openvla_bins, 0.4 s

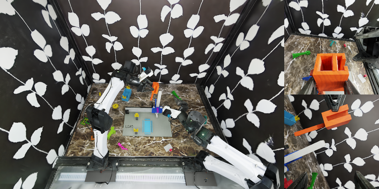R 181 50 704, -40 -66 63, 42 -74 -52, 70. L 61 -46 726, 92 29 26, 1 66 -75, 42. Camera 883, 1 -63 -77

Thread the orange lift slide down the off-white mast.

149 126 140 133 122 160 190 140 122 143 137 137 123 0
